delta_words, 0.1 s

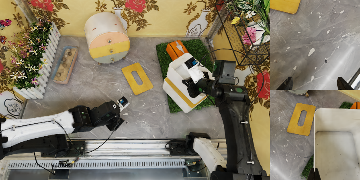R 231 605 355, -41 70 59, 80 -4 60, 2. L -67 746 243, 43 83 36, 65 0 -76, 64. Camera 846, 2 89 46, 100 -2 0

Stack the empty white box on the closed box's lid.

R down 3 tipaway 0 close 2 L right 0 tipaway 0 open 1
